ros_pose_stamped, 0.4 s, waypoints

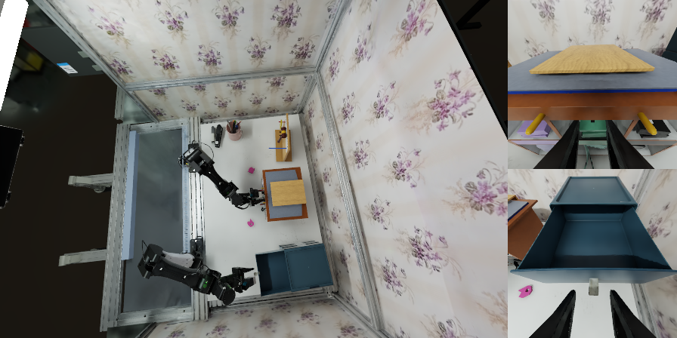R 314 -395 195, 85 3 -53, 4 -100 0, 43. L 427 -13 123, 98 -1 -18, -1 -100 -1, 33. Camera 352 -168 1279, 3 27 -96, 99 -11 0
right_pose: {position: {x: 0.3137, y: -0.3946, z: 0.1951}, orientation: {x: -0.874, y: -0.017, z: -0.486, w: 0.009}}
right_gripper: {position: 0.0429}
left_pose: {position: {x: 0.4271, y: -0.0129, z: 0.1229}, orientation: {x: -0.769, y: 0.008, z: -0.639, w: 0.003}}
left_gripper: {position: 0.0332}

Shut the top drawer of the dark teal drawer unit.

right_pose: {position: {x: 0.3137, y: -0.3944, z: 0.1951}, orientation: {x: -0.874, y: -0.017, z: -0.486, w: 0.009}}
right_gripper: {position: 0.0425}
left_pose: {position: {x: 0.4256, y: -0.0120, z: 0.1211}, orientation: {x: -0.807, y: 0.010, z: -0.590, w: -0.003}}
left_gripper: {position: 0.0222}
